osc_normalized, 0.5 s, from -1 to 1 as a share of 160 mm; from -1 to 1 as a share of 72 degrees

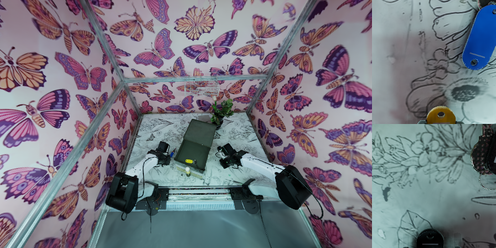R 196 -197 19, 22 10 -97, 43 -90 0, 35. L 215 245 28, 25 -4 -97, -14 -99 1, 20. Camera -113 69 877, 63 1 -77, -1 -100 -3

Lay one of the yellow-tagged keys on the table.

[0.000, 0.000, 0.000, -0.001, 0.001, 0.000, 0.24, 0.002, -0.001, 0.000, 0.000, 0.000, 0.000, 0.68]
